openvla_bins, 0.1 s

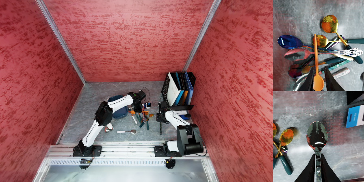R 217 260 901, 3 46 89, 99 11 -9, 13. L 33 187 945, 26 60 75, 4 77 -63, 23. Camera 901, 1 -64 -77

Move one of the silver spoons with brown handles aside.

128 127 129 129 128 128 0 128 129 129 128 128 128 65
